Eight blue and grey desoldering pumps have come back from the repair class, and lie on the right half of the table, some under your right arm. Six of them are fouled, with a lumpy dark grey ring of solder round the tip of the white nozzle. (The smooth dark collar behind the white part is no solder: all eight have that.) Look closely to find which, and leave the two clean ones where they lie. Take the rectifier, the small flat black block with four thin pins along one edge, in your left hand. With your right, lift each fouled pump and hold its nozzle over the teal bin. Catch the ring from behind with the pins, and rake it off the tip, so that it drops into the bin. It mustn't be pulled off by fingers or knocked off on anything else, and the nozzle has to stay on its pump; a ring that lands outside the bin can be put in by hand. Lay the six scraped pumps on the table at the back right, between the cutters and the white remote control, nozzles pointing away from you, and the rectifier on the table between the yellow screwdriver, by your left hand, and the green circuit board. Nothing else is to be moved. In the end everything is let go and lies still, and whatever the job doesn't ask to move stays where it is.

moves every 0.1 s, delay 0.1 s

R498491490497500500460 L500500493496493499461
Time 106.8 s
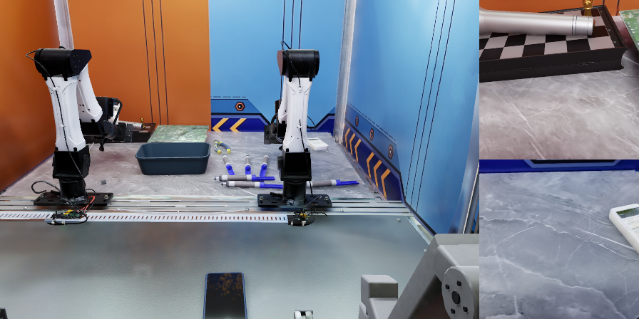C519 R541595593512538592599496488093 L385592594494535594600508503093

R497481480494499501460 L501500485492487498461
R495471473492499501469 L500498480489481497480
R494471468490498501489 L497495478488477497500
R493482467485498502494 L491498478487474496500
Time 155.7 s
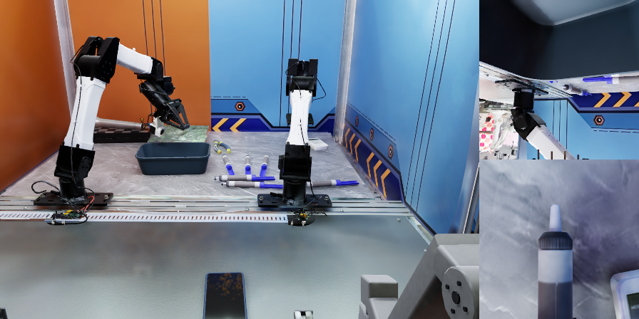C519 R559607633500592539600498503018 L453578564569565467541503591024

R500514497498503500490 L495492500501498498490
R500514497498502500490 L495492499501498498490
R500514498498502500490 L495493499501498498490
R499517496497502500490 L495493499
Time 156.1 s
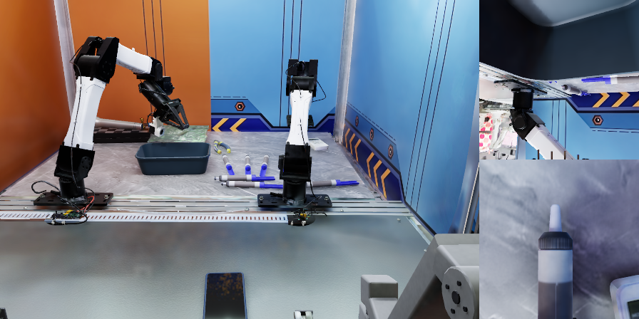C519 R559609634501592540600498503018 L453578564569565468540503592024

R499516495497502501490 L497492499
R499514495497502501490 L498492499501499497490
R499511495497502501490 L498492499501499497490
R499509496497502501490 L499493500
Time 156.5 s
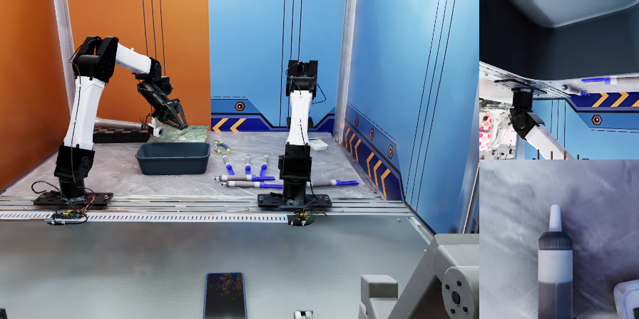C519 R559611634501591540600498503018 L452578564570564468539503592024

R499509495497502501490 L500495500
R499509495496502501490
R499508495497502501490
R499506496497502500490
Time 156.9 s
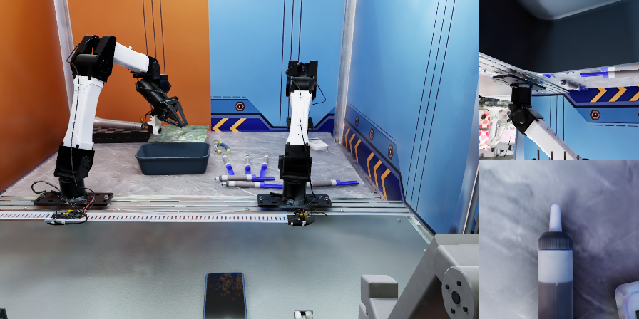C519 R559612634501592540600498502018 L452576564571563469539502592024

R499504496
R499504496
R499504496
R500504496
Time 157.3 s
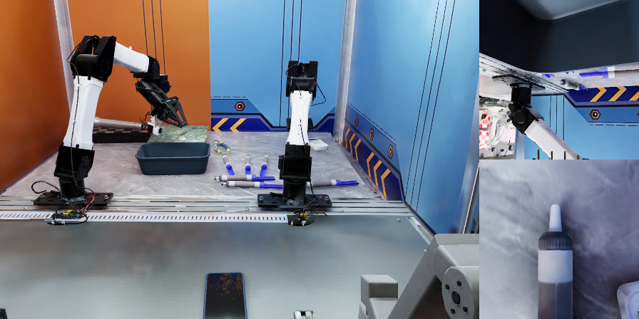C519 R559612634501592540600499501018 L452576564571563469539502592024

R500503496
R500503496
R501503496
R501503496
R501503497
R501502498
R501502498
R501502498
R500502498
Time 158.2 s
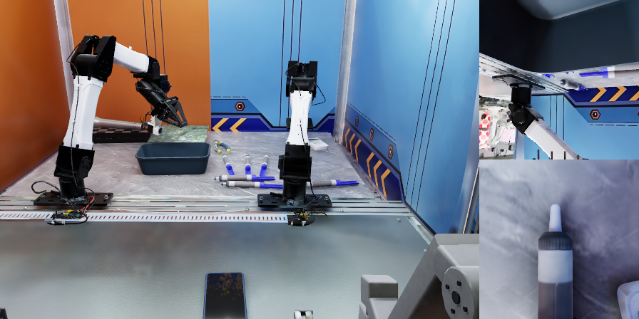C519 R559612634501592540600498500018 L452576564571563469539502592024

R500502498
R500502498
R500502498
R500502498
R500501498499500500519
R500500498499500500519
R499498499500499501516
R500500500500500500500
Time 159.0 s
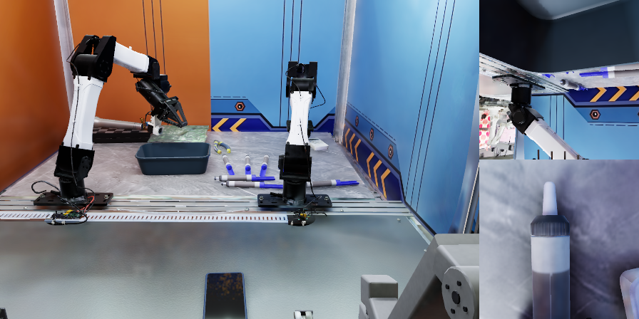C519 R560614631502594535600497500035 L452576564571563469539502592024

R500500500
hold
hold
hold
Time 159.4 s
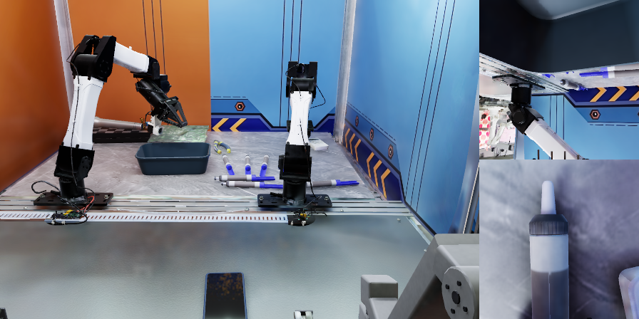C519 R560614631503594535600497499035 L452576564571563469539502592024

R499487501
R499473501
R498461498
R496450502505499501500
R491451496508499501506
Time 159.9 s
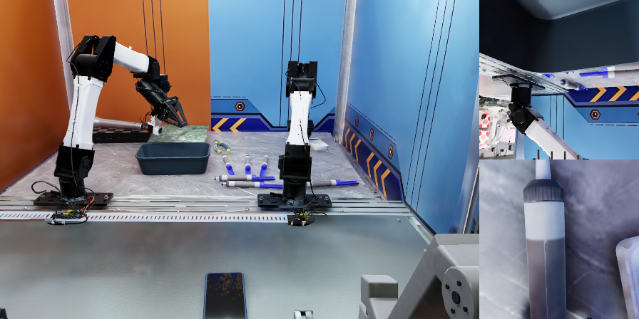C519 R560613626504596526600497499035 L452576564571563469539502592024

R488451489511499501506
R485453483514500501500
R484454486517500501500
R483458492519500500500
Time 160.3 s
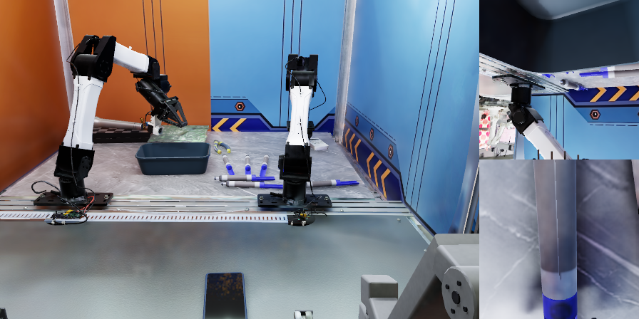C519 R558611614503598519600497497041 L452576564571563469539502592024

R482463494520499500500
R481467494520499500500
R482467494520499501500
R482466495520500501500
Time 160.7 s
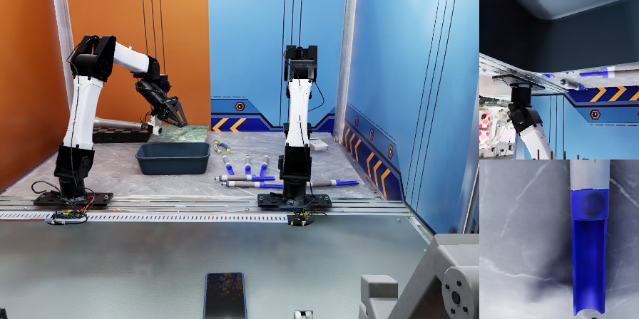C519 R554610602504598519600497497041 L452576564571563469539502592024

R483467495520500501500
R482468493519500501500
R482470492519500501500
R482472491519500501500
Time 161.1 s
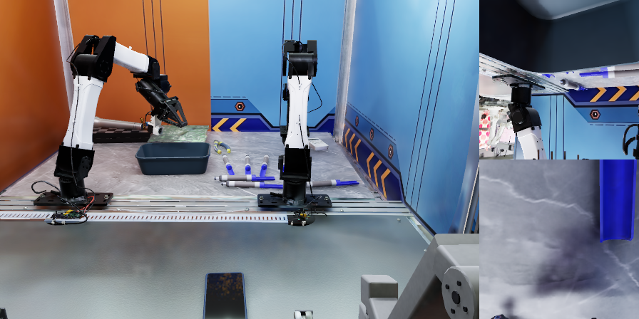C519 R549610589504598522600497495041 L452576564571563469539502592024

R482473491518500501500
R486473503518499501500
R487474506518499502500
R487477506517500502500
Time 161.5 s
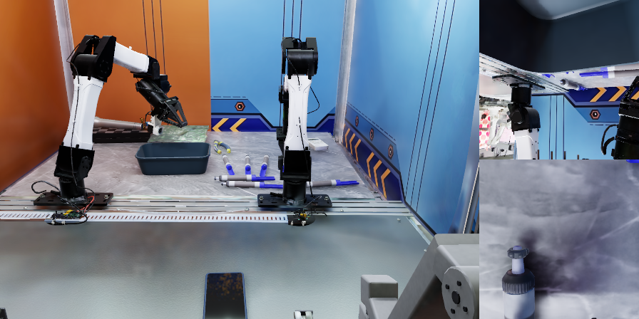C519 R546609579505597524600496495041 L452576564571563469539502592024

R487479502516500502500
R488477509516499502500
R490478512516499502500
R491480514516499502500
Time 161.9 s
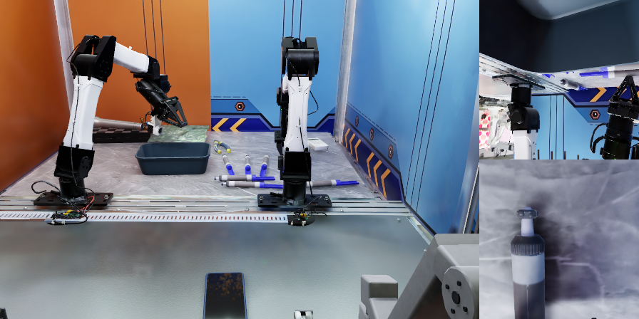C519 R543609574506597525600496494041 L452576564571563469539502592024

R490482512516499502500
R490482513516499502500
R491481514515498502500
R491481516516498502500
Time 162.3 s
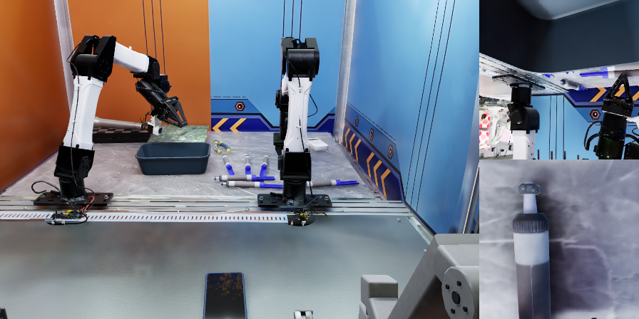C519 R542611570506597525600495493041 L452576564571563469539502592024

R491481516516498502500
R491481516516498502500
R492479519515499503500
R493478522515499503500
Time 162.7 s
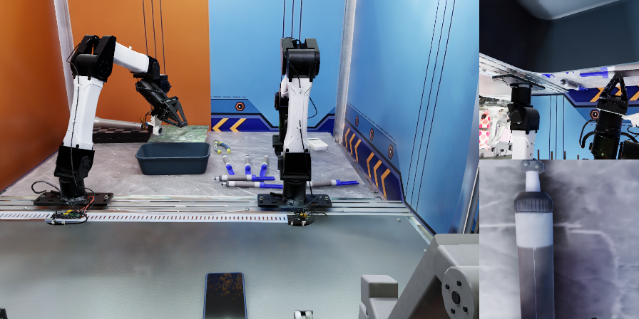C519 R542612568507596526600495493041 L452576564571563469539502592024

R493478523515498503500
R493478523515498503500
R493478523515498503500
R493480521514498502500
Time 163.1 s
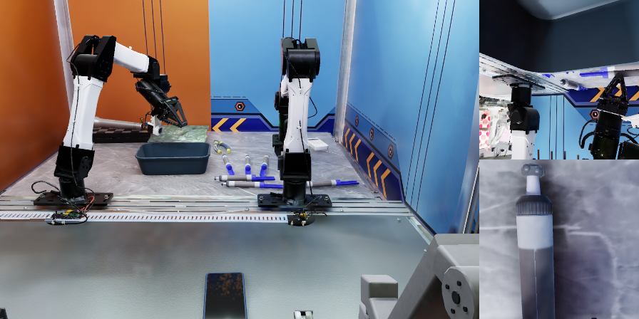C519 R542611569507596528600495493041 L452576564571563469539502592024

R494486516510498502500
R496494509506499502500
R498499504
hold
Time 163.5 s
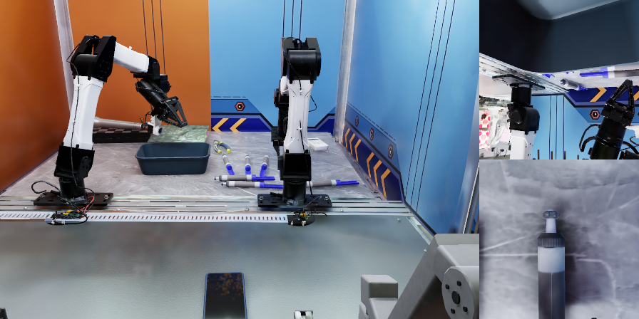C519 R540606573505592538600498494041 L452576564571563469539502592024

hold
hold
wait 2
R501506499
R500510499
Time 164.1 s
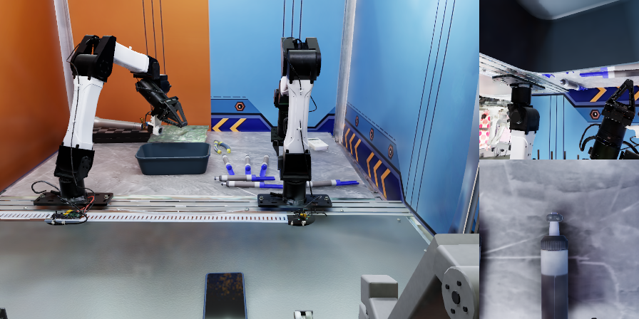C519 R540606574504592539600498494041 L452576564571563469539502592024

R500513499499499499500
R500514501
R500514502
R499515501
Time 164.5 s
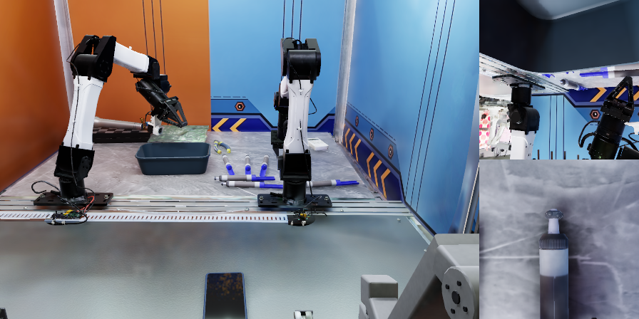C519 R540609573504592539600498494041 L452576564571563469539502592024

R499515500
R499514501
R499511500
R499508501
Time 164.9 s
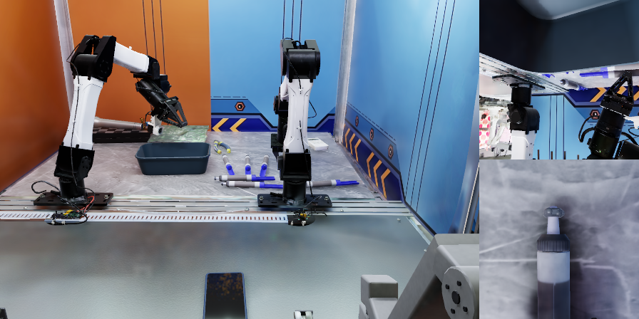C519 R540612574504592539600498494041 L452576564571563469539502592024

R499506500
R499506499
R499507499
R500507498
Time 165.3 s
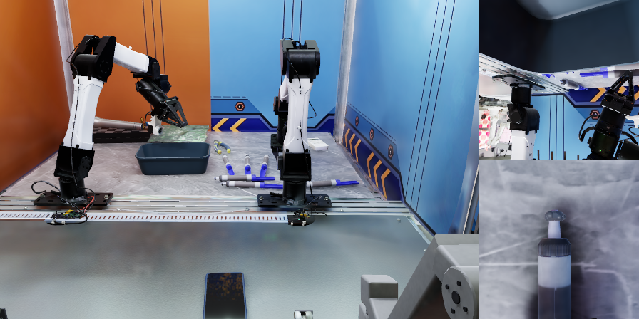C519 R540612574504592540600498494041 L452576564571563469539502592024

R500506498
R500503499
hold
hold
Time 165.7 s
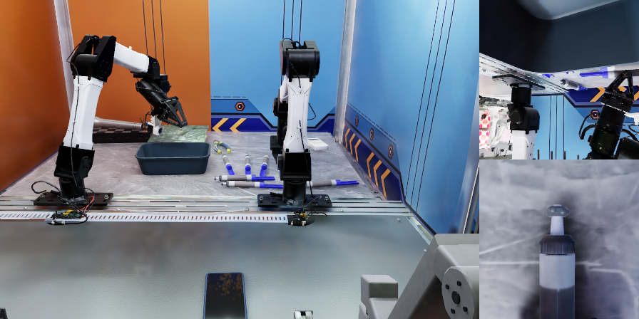C519 R539613574504592538600498495041 L452576564571563469539502592024

hold
hold
R501500500500499500460
R501500500500499500460
R501500500500499500482
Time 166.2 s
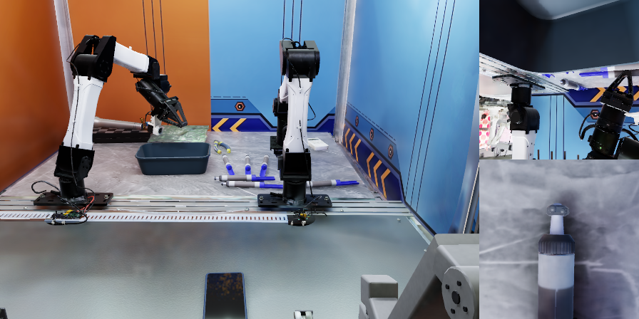C519 R539614574504592538600498495018 L452576564571563469539502592024

R501500500500500500483
R501500500500500500483
R501500500500500500483
R500489500501498500490
R500479500501496500490
R500465501502494500490
